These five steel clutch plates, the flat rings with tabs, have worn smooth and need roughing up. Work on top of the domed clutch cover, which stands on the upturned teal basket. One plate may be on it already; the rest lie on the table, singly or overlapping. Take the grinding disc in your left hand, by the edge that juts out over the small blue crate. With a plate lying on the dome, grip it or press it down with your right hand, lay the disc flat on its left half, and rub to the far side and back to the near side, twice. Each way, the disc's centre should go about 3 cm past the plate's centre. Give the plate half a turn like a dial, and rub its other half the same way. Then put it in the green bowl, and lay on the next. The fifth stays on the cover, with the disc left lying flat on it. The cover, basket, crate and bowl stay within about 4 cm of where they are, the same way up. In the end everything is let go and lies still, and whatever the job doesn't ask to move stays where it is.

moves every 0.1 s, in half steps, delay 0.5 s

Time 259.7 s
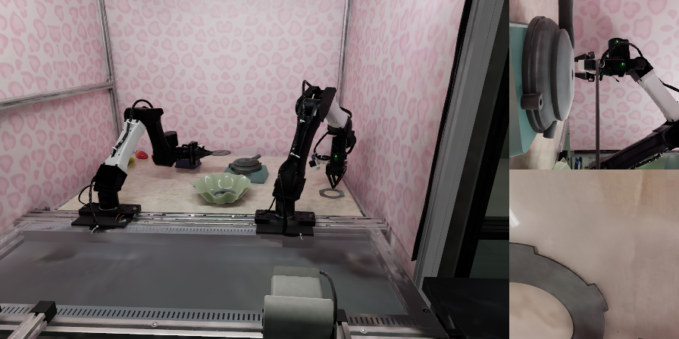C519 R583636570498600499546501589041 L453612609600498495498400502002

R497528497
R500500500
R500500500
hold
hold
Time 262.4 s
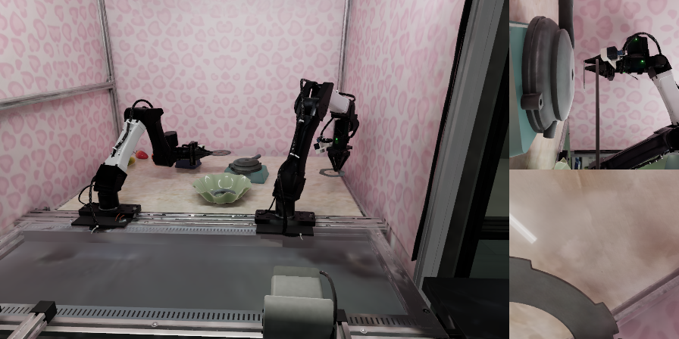C519 R585619571498600499569502572019 L453612609600498495498400502002

R503484501
hold
R503506501
R503506501
R503506501
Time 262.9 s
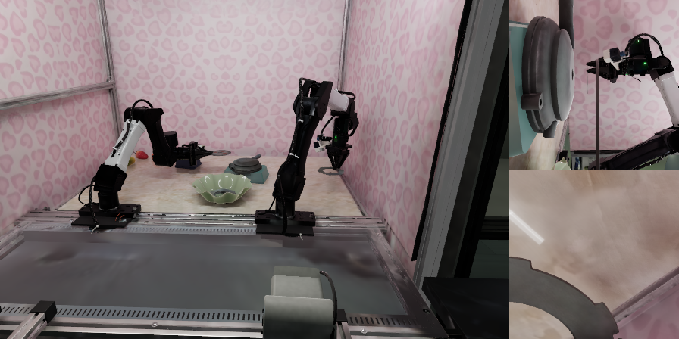C519 R583616570497600499572503569019 L453612609600498495498400502002

R501506502
R501506502
R501506502
R503506501
R501506502
R501506502
R501506502
R503506501
R501506502
R500504500
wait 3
R472492511500508500490
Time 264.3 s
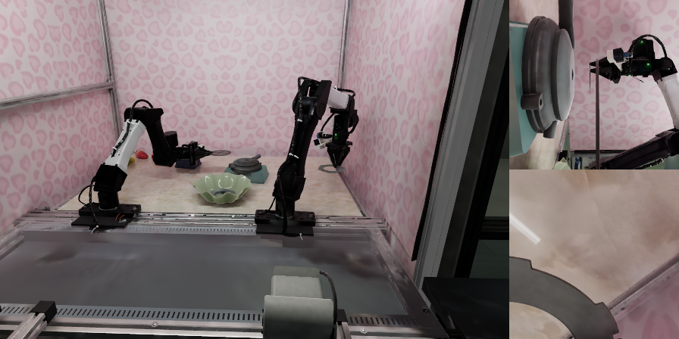C519 R584614570499600500572501569020 L453612609600498495498400502002

R446484523500518500490
R431478528500524500490
R417478530500526500490
R415476523500530500490
R412474521502532499490
R432476509502526499490
R432478509502528499490
